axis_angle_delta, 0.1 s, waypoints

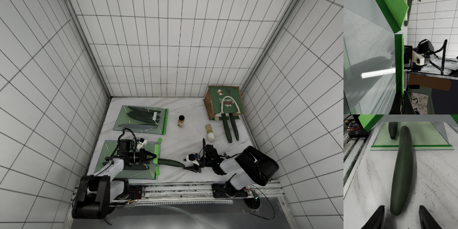R 148 -56 23, 5 89 -44, 100 -6 -1, 47. L 170 135 101, 11 -97 -23, -1 -23 97, 1. Camera -137 67 909, 61 -4 -79, -2 -100 3

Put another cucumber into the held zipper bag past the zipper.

right position: 0.4 0.4 -0.6; rotation: -0.71 -0.14 -0.69 3.8; gripper: 4.8
left position: 0.0 0.0 0.0; rotation: 0.52 0.63 0.58 0.7; gripper: 0.0
